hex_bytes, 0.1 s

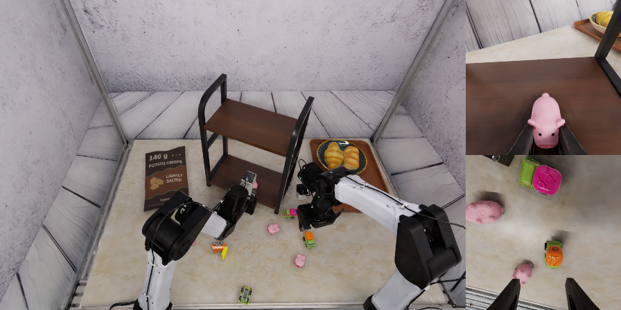R 247 803 414, -8 100 -3, 97 9 24, 46. L 65 829 574, 42 39 82, 89 2 -46, 21. Camera 893, 0 74 67, 100 0 0

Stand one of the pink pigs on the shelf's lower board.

80E7F98077F67FA80875F8008008007F88067FFCB0
